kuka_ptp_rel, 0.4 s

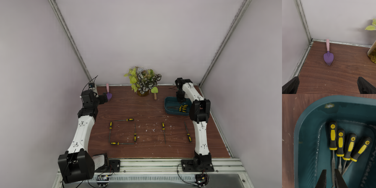R joints 5 139 130 -79 11 97, 479 -291 67, 4 -18 -98, -100 2 -4, 15. L joints 8 71 59 -13 0 0, 400 365 275, 89 13 -44, 14 -99 1, 93. Camera -126 50 897, 65 1 -76, 0 -100 -2

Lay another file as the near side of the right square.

R: PTP_REL {A1 -0.35, A2 0.64, A3 -1.85, A4 2.04, A5 -0.36, A6 -0.78}
R: GRIP(13.5)
